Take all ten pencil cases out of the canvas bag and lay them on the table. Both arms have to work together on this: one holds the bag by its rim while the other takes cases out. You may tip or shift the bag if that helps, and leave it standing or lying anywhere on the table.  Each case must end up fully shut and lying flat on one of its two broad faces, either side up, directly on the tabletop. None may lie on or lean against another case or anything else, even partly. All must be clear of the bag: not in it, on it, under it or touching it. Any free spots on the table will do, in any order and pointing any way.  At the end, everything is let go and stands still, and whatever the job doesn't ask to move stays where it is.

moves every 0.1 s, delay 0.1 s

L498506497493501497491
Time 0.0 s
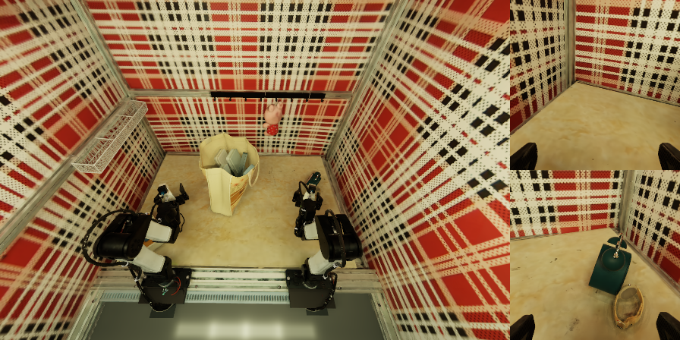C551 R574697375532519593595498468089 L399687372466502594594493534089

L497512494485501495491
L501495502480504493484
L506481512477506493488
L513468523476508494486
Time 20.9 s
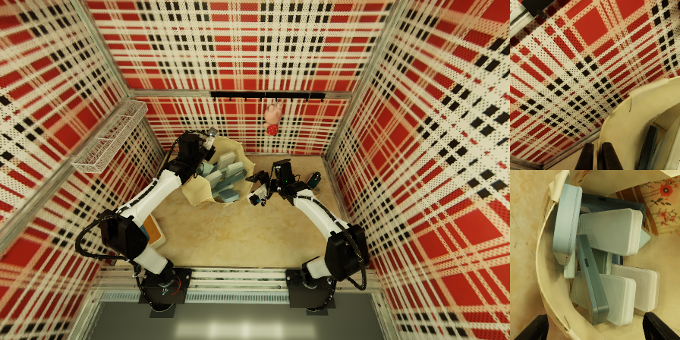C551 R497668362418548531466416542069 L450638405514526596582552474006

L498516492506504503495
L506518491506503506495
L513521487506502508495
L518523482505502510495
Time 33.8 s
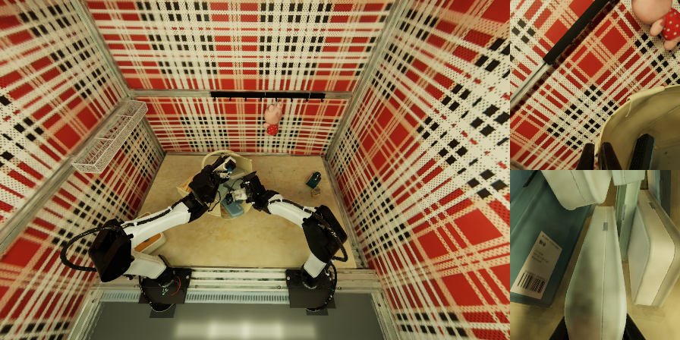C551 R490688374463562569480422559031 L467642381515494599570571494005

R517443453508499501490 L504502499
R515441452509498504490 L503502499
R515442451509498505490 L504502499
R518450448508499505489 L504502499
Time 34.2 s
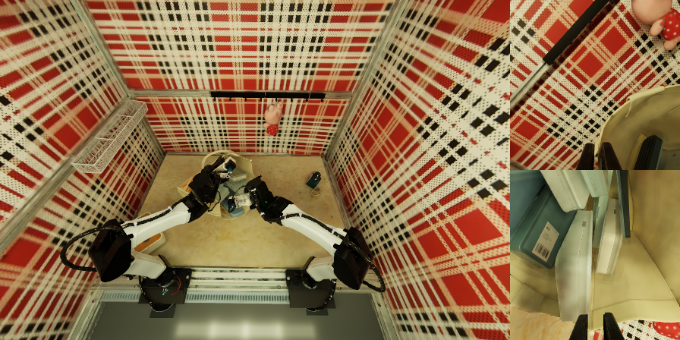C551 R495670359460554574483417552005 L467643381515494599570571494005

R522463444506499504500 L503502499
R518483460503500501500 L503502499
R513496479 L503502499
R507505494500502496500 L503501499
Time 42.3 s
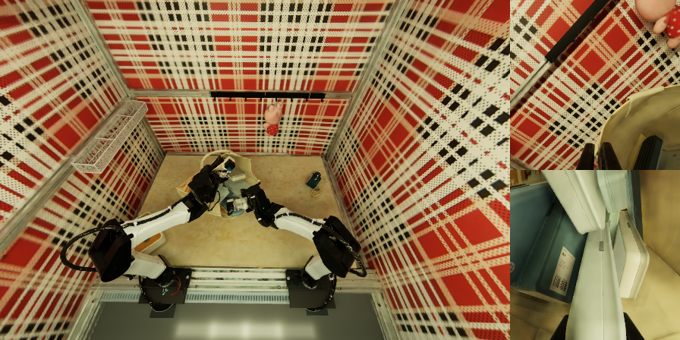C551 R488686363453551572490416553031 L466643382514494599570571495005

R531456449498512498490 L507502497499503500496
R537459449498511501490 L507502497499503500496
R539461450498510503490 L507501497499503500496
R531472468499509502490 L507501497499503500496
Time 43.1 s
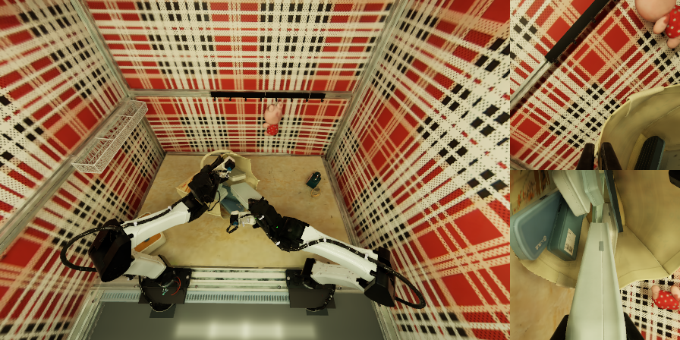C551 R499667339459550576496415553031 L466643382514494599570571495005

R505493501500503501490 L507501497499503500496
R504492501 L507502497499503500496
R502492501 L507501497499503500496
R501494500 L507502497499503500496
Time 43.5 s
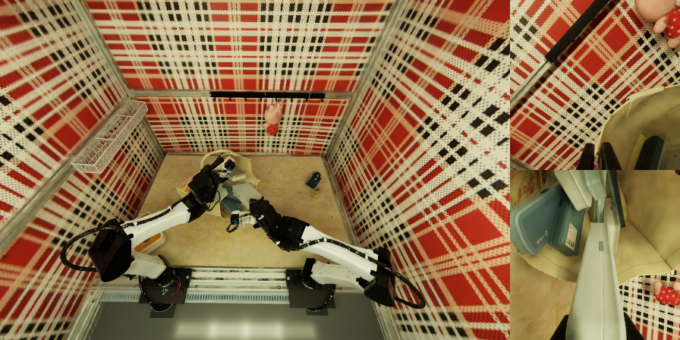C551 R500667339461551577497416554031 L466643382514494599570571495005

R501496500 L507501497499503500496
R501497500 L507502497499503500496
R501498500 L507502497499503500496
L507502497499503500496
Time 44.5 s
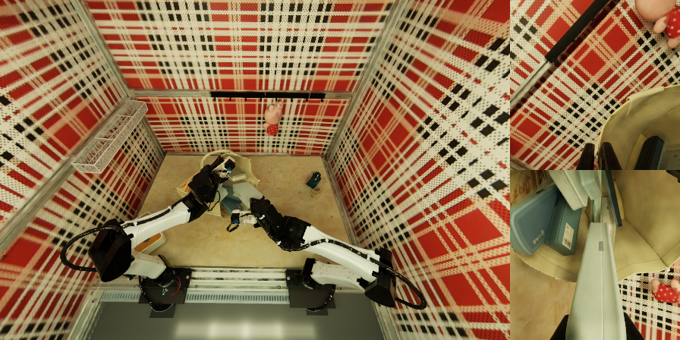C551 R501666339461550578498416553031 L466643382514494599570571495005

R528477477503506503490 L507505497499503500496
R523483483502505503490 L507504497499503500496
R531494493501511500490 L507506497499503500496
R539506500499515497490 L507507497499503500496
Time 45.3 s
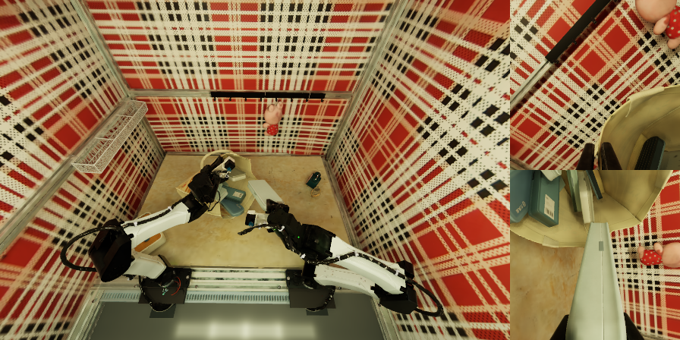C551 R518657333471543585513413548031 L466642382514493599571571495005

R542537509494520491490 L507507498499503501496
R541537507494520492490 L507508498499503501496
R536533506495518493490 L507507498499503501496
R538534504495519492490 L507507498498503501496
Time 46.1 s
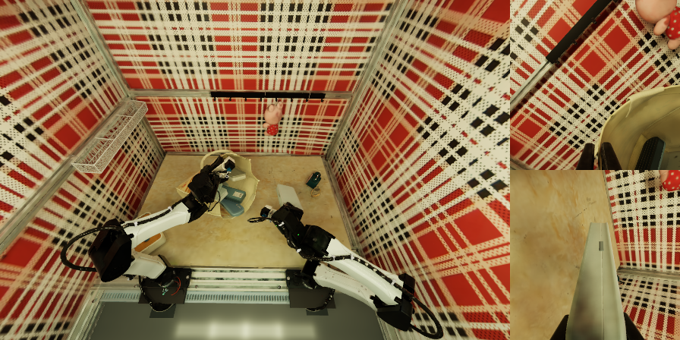C551 R539671337506551586524416548031 L466642382514493599571571495005

R538531499496518492490 L507507498498503501496
R541531496495519491490 L507508498498503501496
R542531494495520491490 L507507498498503501496
R539528493495518492490 L507507498498503501496
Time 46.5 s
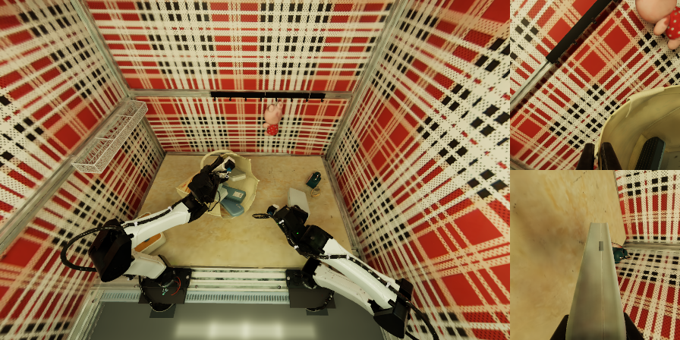C551 R549678338522553582531417546031 L466642382514493599571571495005

R541529490495519491490 L507507498498503501496
R544529487495520490490 L507507498498503501496
R538526488495518490490 L507508498498503501496
R541526485494519490490 L507507498498503501496
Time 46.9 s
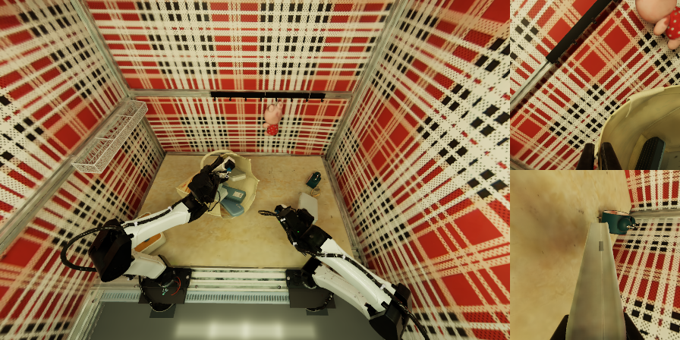C551 R559684336538555575537417542031 L466642382514493599571571495005

R542526483495521490490 L507507498498503501496
R537523483494518490490 L507508498498503501496
R535526482494517490490 L507507498498503501496
R534526482494516490490 L507507498498503501496
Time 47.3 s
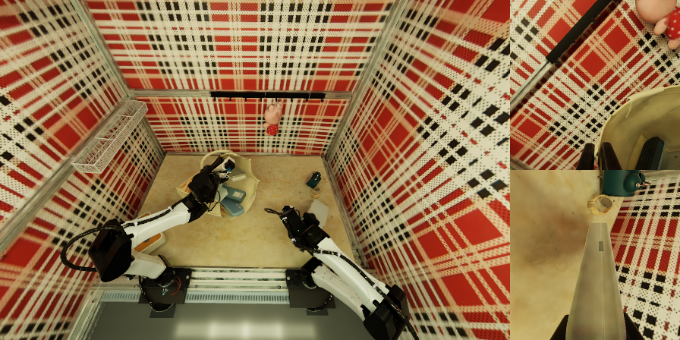C551 R568689334552555565541417538031 L466642382514493599571571495005

R532531483495514490490 L507508498498503501496
R525532485495511491490 L507507498498503501496
R516522490497507493490 L507508498498503501496
R511512493499505494490 L507507498498503501496
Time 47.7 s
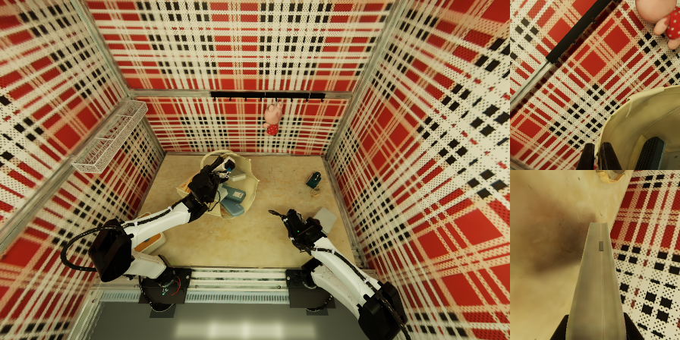C551 R575698330562556555542417537031 L466642382514493599571571495005

R509505495500503495514 L507507498498503501496
R509505494499503494507 L507508498498503501496
R510505493498502493506 L507507498498503501496
R510506491496502493500 L507507498498503501496
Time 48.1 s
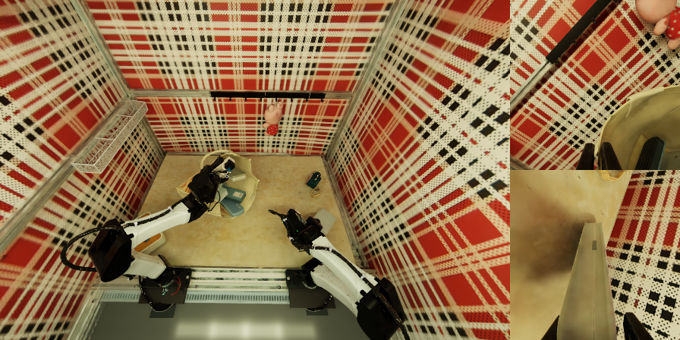C551 R575699331563555555543416534039 L466642382514493599571571495005

R508506492496501495500 L507507498498503501496
R506504494497501496500 L507508498498503501496
R504503495497501498500 L507508498498503501496
R500514494497500498513 L507507498498503501496
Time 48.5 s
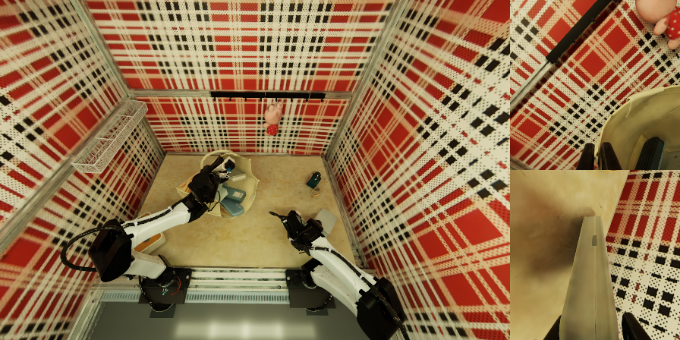C551 R577700330566553554540415534038 L466642382514493599571571495005

R496525493498500499513 L507507498498503501496
R495523494499500500508 L507508498498503501496
R492523497501500502516 L507507498498503501496
R490519500505500504515 L507507498498503501496
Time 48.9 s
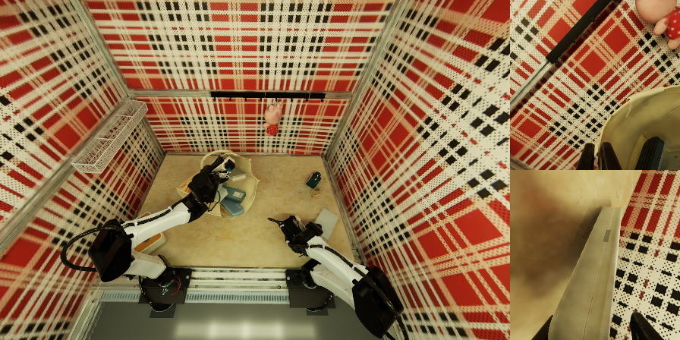C551 R578706326568553550537416540054 L466642382514493599571571495005

R490520500505500504508 L507507498498503501496
R492514500504500503500 L507507498498503501496
R490508500504501504506 L507508498498503501496
R487504499505500505506 L507507498498503501496
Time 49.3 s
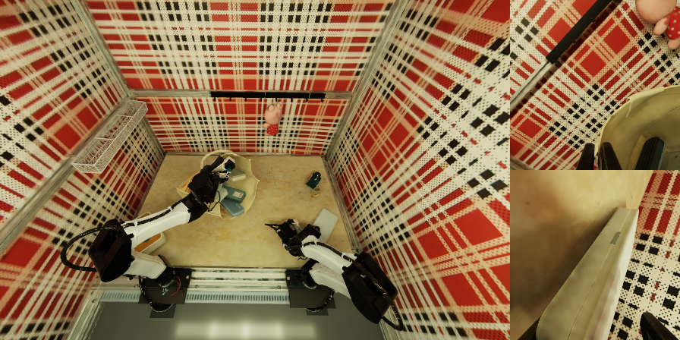C551 R576712325568553550537416539066 L466642382514493599571571495005

R487504497504500504500 L507507498498503501496
R489503497503501504500 L507507498498503501496
R491502496502502503500 L507507498498503501496
R490500496501501503500 L507507498498503501496
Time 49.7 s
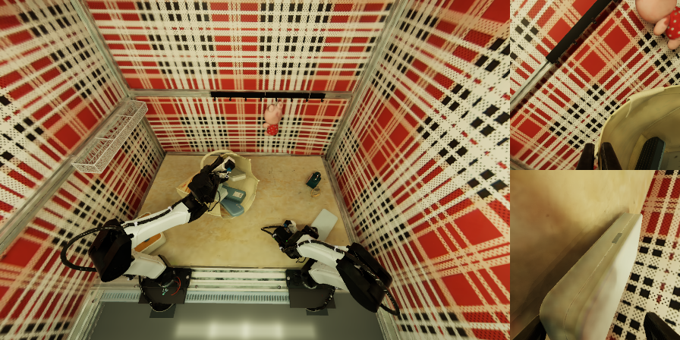C551 R573714324567553553538415536071 L466642382514493599571571495005

R489500496501501503500 L507507498498503501496
R491500496500501503500 L507508498498503501496
R494500497 L507507498498503501496
R496500497 L507507498498503501496
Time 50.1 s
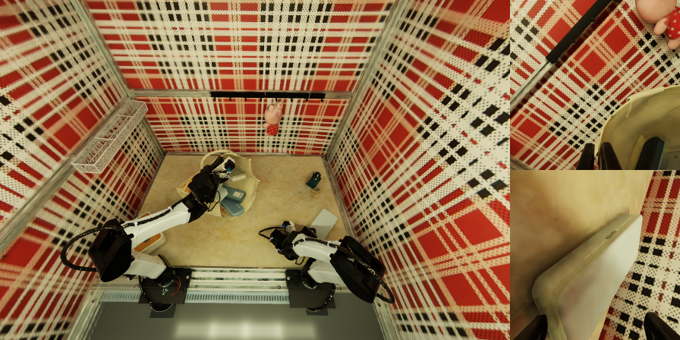C551 R571714323567552554539415534071 L466642382514493599571571495005

R496500498 L507507498498503501496
R496500498497500502500 L507508498498503501496
R496500499497500501500 L507508498498503501496
R496501499497500501500 L507507498498503501496
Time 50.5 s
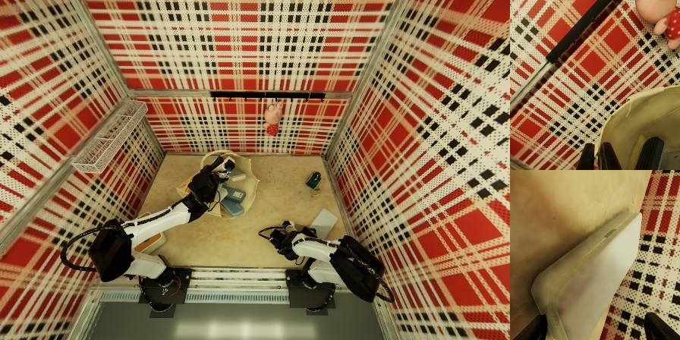C551 R571714323567552553541415533071 L466642382514493599571571495005

R498502498 L507507498498503501496
R499502498 L507507498498503501496
L507508498498503501496
L507507498498503501496
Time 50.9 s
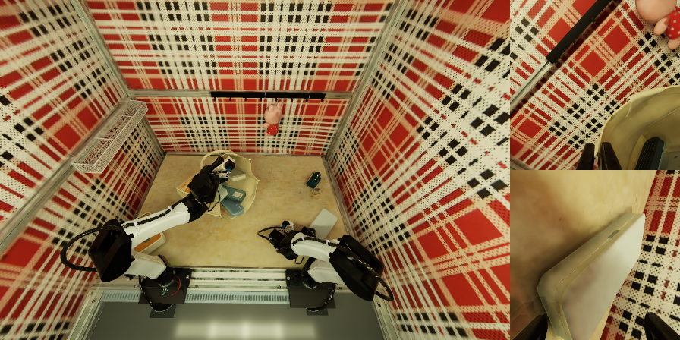C551 R570714323566554552541416535071 L466642382514493599571571495005

L507508498498503501496
L507507498498503501496
L507507498498503501496
R489498504503502508500 L507507498498503501496
R478496508506504515500 L507507498498503501496
R470493511509506521500 L507507498498503501496
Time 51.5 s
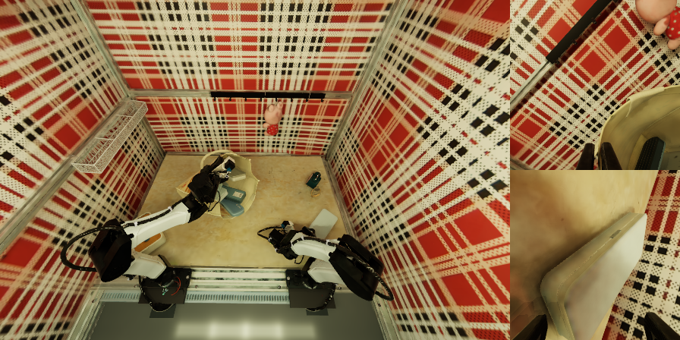C551 R569714323565555552544417534071 L466642382514493599571571495005

R467493510509507524500 L507507498498503501496
R468493508509508525500 L507508498498503501496
R468493507508508525500 L507508498498503501496
R468491507508509526500 L507507498498503501496
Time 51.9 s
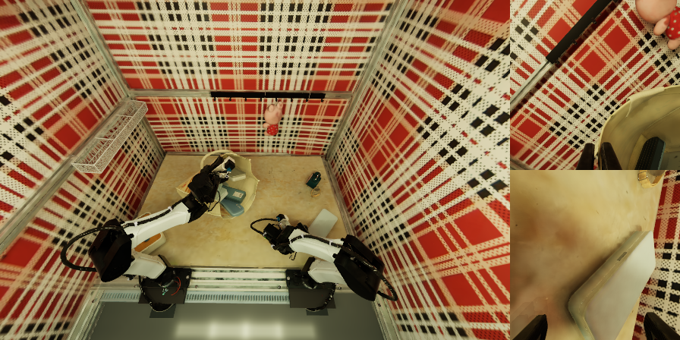C551 R558711327554564554563426523071 L466642382514493599571571495005

R467490508508509526500 L507507498498503501496
R466489508508509527500 L507508498498503501496
R465488507508509527500 L507508498498503501496
R464487507508509528500 L507508498498503501496
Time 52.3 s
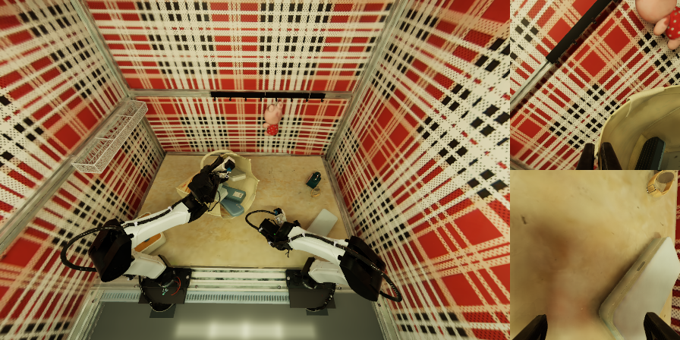C551 R548708330542571556581442513071 L466642382514493599571571495005

R462485508508509529500 L507508498498503501496
R462483509508509529500 L507508498498503501496
R461482510509509529500 L507508498498503501496
R459480510509509530500 L507508498498503501496
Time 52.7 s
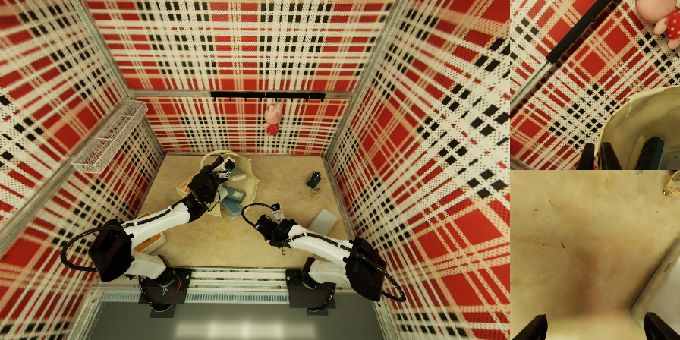C551 R539704331529576557593463503071 L466642382514493599571571495005

R459479510509509531500 L507507498498503501496
R458477511508510531500 L507507498498503501496
R458475511508510532500 L507508498498503501496
R457473511508510532500 L507507498498503501496
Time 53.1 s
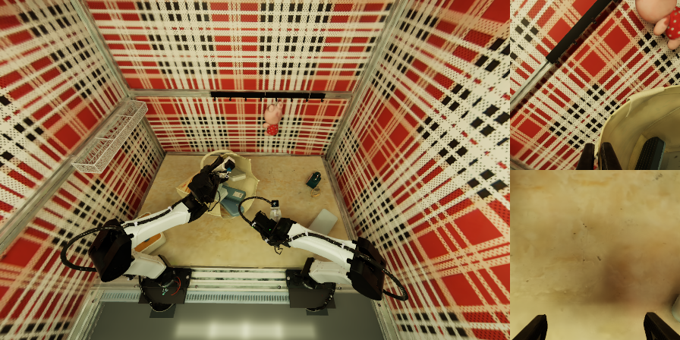C551 R528699333515578561599487493071 L466642382514493599571571495005

R457473510508509532500 L507507498498503501496
R458472510507509532500 L507508498498503501496
R457471511507509532500 L507507498498503501496
R457469511507509532500 L507508498498503501496
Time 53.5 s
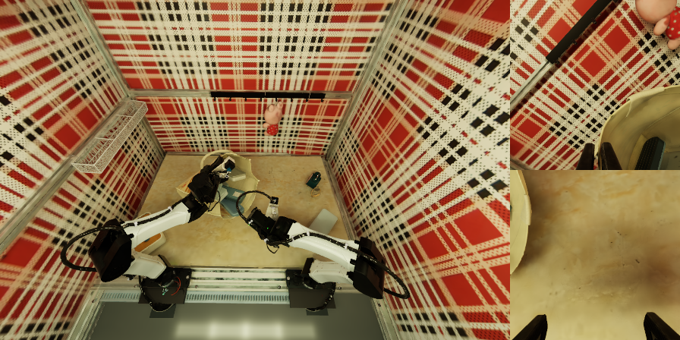C551 R518693335500577564598513484071 L466642382514493599571571495005

R456468511506509532500 L507507498498503501496
R457467511506509533500 L507507498498503501496
R457466511505509533500 L507508498498503501496
R458465510505509533496 L507507498498503501496
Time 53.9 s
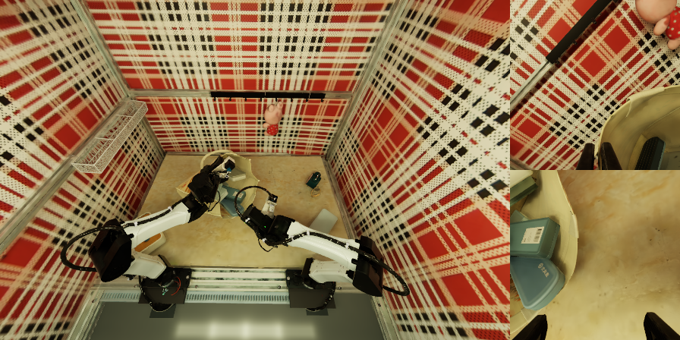C551 R508685337486572568589539477071 L466642382514493599571571495005

R457463510505509533500 L507507498498503501496
R460464509505508532500 L507507498498503501496
R464465509505508529500 L507508498498503501496
R470468509505507526500 L507507498498503501496
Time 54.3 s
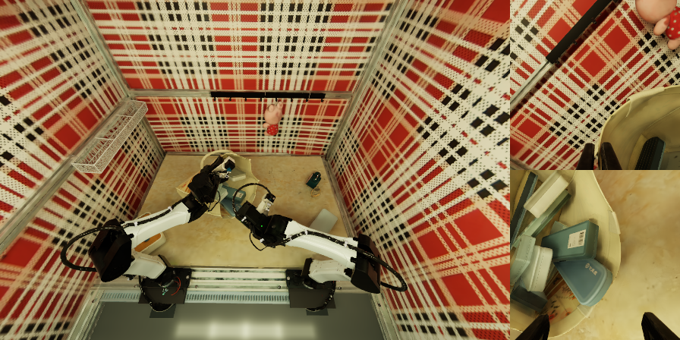C551 R497678338475565571574561471067 L466642382514493599571571495005

R477474509504505520500 L507507498498503501496
R481476508504504517500 L507507498498503501496
R483477508504504515500 L507508498498503501496
R483476507505503515500 L507508498498503501496
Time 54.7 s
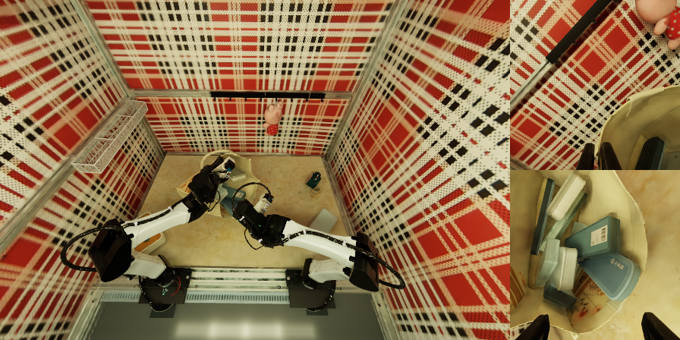C551 R492674339469561573563571468067 L466642382514493599571571495005

R483477507505503514500 L507507498498503501496
R485478507505503513500 L507507498498503501496
R485478507505503512500 L507507498498503501496
R486478508505503512500 L507507498498503501496
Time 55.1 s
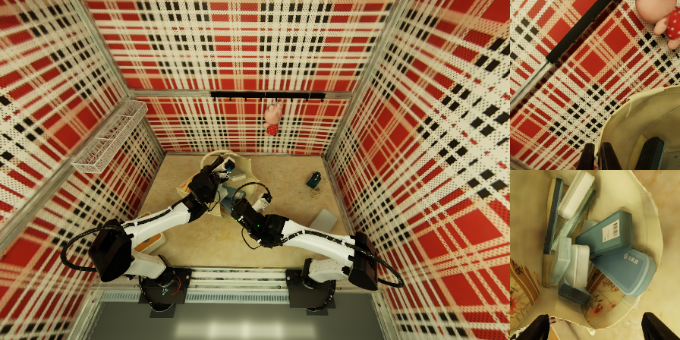C551 R489672339466558574556576467067 L466642382514493599571571495005

R488478507505503511500 L507507498498503501496
R490481507505503510500 L507508498498503501496
R492483507505502508500 L507508498498503501496
R493484507505502507500 L507507498498503501496
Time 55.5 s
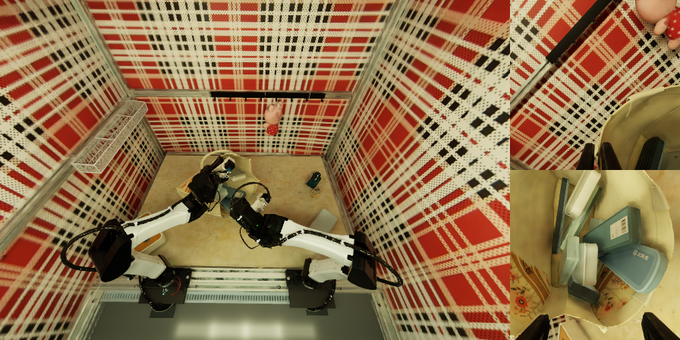C551 R487670339464556575552579466067 L466642382514493599571571495005

R494485507505502506500 L507507498498503501496
R495486507505502506500 L507507498498503501496
R495487506504501505500 L507507498498503501496
R496489504503501504500 L507508498498503501496
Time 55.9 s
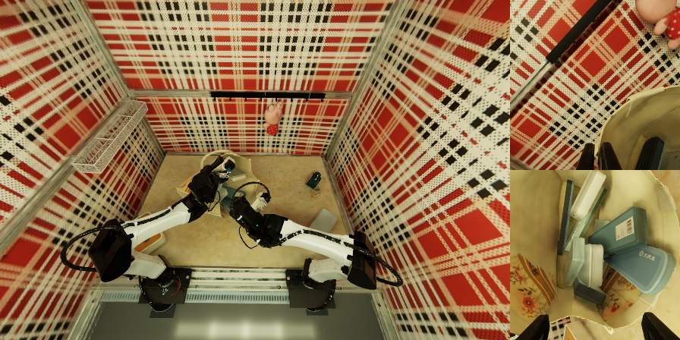C551 R487669340463553576549581467067 L466642382514493599571571495005

R498493503 L507508498498503501496
R499497502 L507507498498503501496
L507507498498503501496
R501502500 L507507498498503501496
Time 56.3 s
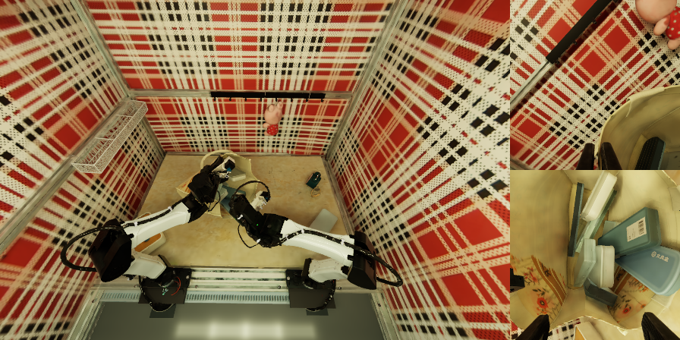C551 R486666341462550578546583469067 L466642382514493599571571495005

R501502500 L507508498498503501496
R501502499 L507507498498503501496
R501502500 L507507498498503501496
R501502500 L507508498498503501496
R501502500 L507508498498503501496
R501502499 L507507498498503501496
R501502499 L507508498498503501496
R501502499 L507508498498503501496
R488507505497496502493 L507507498498503501496
R475513511495492505493 L507507498498503501496
R463517514493488508500 L507508498498503501496
R460519517491486512494 L507508498498503501496
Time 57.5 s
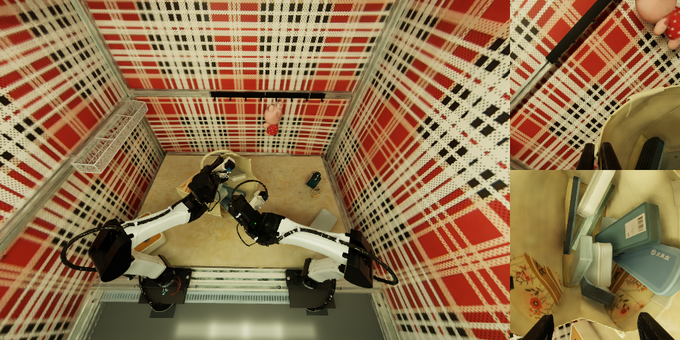C551 R483670343460553575547582467061 L466642382514493599571571495005

R459516517490484516494 L507508498498503501496
R464511515491485516500 L507507498498503501496
R471515514491484515500 L507507498498503501496
R477521513490484514500 L507508498498503501496
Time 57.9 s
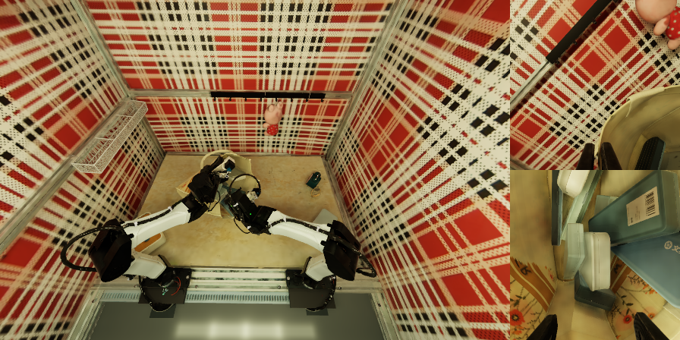C551 R475679350449557564544582463056 L466642382514493599571571495005

R482525513490484514500 L507508498498503501496
R486522506492487510500 L507507498498503501496
R482518500496488509500 L507508498498503501496
R478511499500489509500 L507508498498503501496
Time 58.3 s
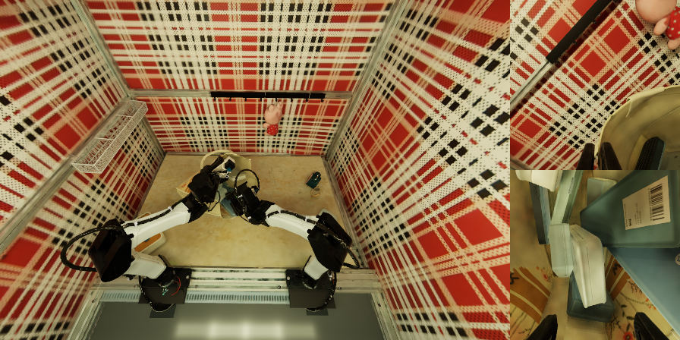C551 R472687356439558554540581458056 L466642382514493599571571495005

R477509501502491508500 L507507498498503501496
R481511502502493507500 L507507498498503501496
R485508502502494506500 L507507498498503501496
R487505502502495506500 L507507498498503501496
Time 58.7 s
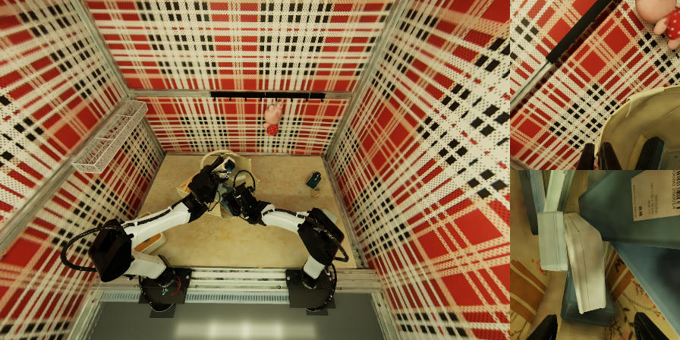C551 R467691357432555550539583461056 L466642382514493599571571495005

R489504501502495505500 L507507498498503501496
R490505502502495505500 L507507498498503501496
R491506502502496504500 L507507498498503501496
R492506502502496504500 L507507498498503501496
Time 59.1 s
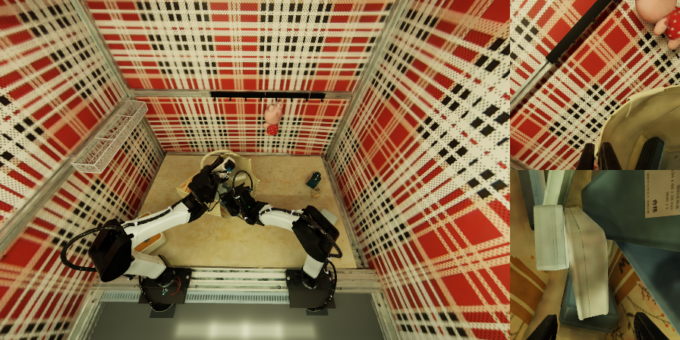C551 R464693358430552548537585463056 L466642382514493599571571495005

R494504501501497504500 L507507498498503501496
R496501500501497503500 L507508498498503501496
R497500499501498503500 L507508498498503501496
R498501499500498502500 L507507498498503501496
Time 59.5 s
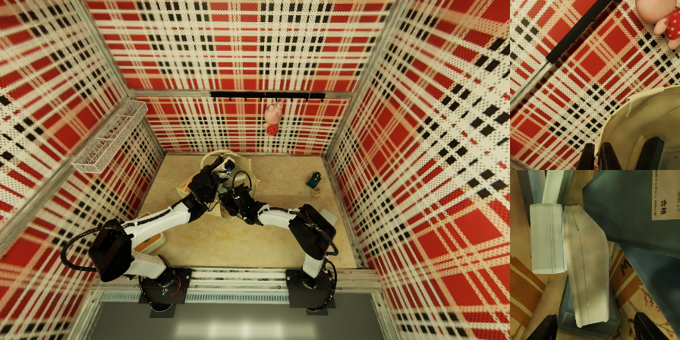C551 R463694358428550548537586465056 L466642382514493599571571495005

R498501499500498502500 L507507498498503501496
R499502499 L507507498498503501496
R499503499 L507507498498503501496
R500503499 L507508498498503501496
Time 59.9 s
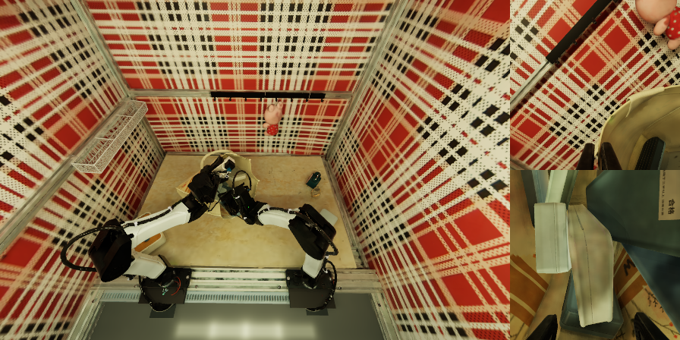C551 R462693359427549548536587465056 L466642382514493599571571495005

R500503499 L507508498498503501496
L507507498498503501496
L507508498498503501496
L507508498498503501496
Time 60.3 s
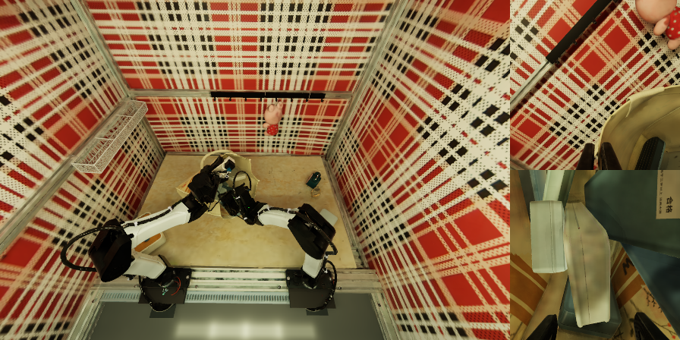C551 R462694358426549547536587465056 L466642382514493599571571495005

L507507498498503501496
R489504504503500501500 L507507498498503501496
R478506507507499503500 L507508498498503501496
R470508511507499503500 L507508498498503501496
R466502515508499504500 L507507498498503501496
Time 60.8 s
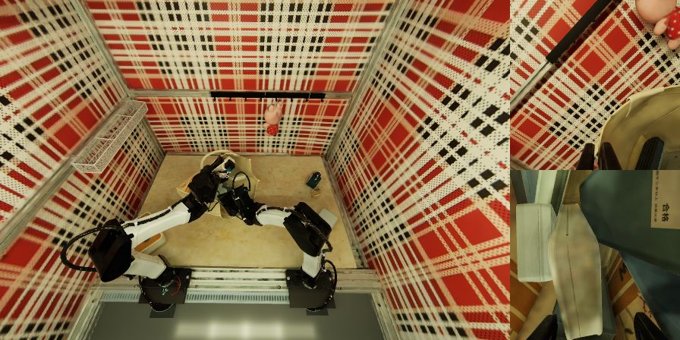C551 R461697359426548547536587466056 L466642382514493599571571495005

R473493510506499503500 L507508498498503501496
R483490505505500503500 L507507498498503501496
R492489501503501502500 L507508498498503501496
R493489501503501502500 L507507498498503501496
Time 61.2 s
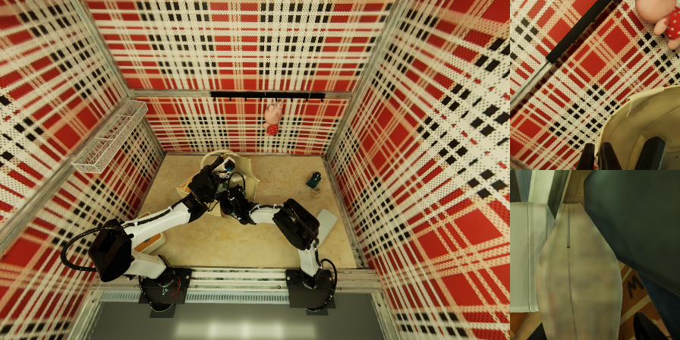C551 R454700363425545548534589471055 L466642382514493599571571495005

R493490500502500501489 L507507498498503501496
R493490500502500501489 L507508498498503501496
R494491500502500501493 L507508498498503501496
R496494501 L507507498498503501496
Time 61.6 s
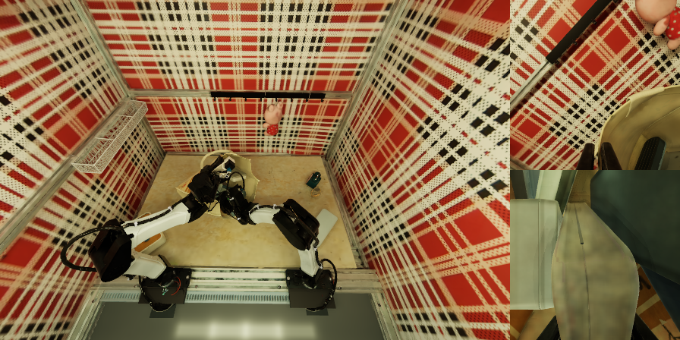C551 R453699363424544549534590472045 L466642382514493599571571495005

R499498501 L507507498498503501496
L507508498498503501496
R500499501501500502494 L507507498498503501496
R500498500503500505494 L507508498498503501496
